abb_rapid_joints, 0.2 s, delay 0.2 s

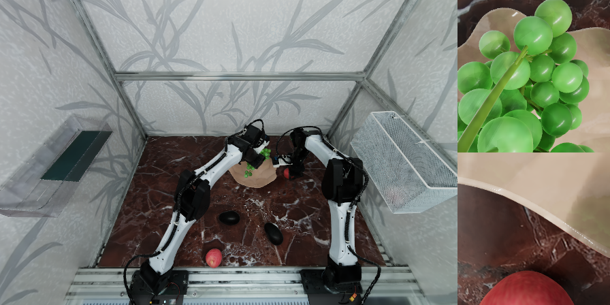R joints 4 137 117 -72 -6 -83, 455 -256 32, -5 10 -99, 100 -5 -5, 81. L joints -37 140 132 -48 5 8, 474 -75 113, 38 -40 -84, -73 -69 0, 57. Camera -50 60 798, 64 0 -77, 0 -100 0
T_ROB_R: MoveAbsJ [4.2,137.4,117.5,-72.4,-6.1,-83.1], vmax, fine, tool0;
T_ROB_R: g_MoveTo 81.0;
T_ROB_L: MoveAbsJ [-36.8,140.2,132.2,-48.2,5.4,7.7], vmax, fine, tool0;
T_ROB_L: g_MoveTo 57.1;

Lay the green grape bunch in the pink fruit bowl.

T_ROB_R: MoveAbsJ [7.9,110.8,98.4,-74.4,-7.4,-63.4], vmax, fine, tool0;
T_ROB_R: g_MoveTo 88.8;
T_ROB_L: MoveAbsJ [-36.5,140.5,129.4,-44.4,4.8,6.4], vmax, fine, tool0;
T_ROB_L: g_MoveTo 17.0;
